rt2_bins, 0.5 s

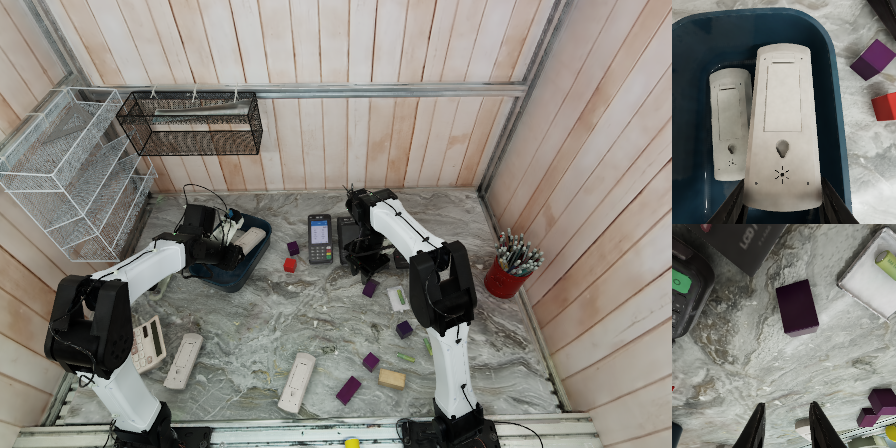R 357 -134 88, -14 15 -98, -75 -66 0, 32. L 435 206 87, 50 -23 -83, -44 -90 -1, 48. Camera -138 -68 891, 64 -1 -77, -2 -100 -1

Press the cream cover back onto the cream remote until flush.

0 128 128 128 128 128 128 167 128 128 116 128 128 128 141
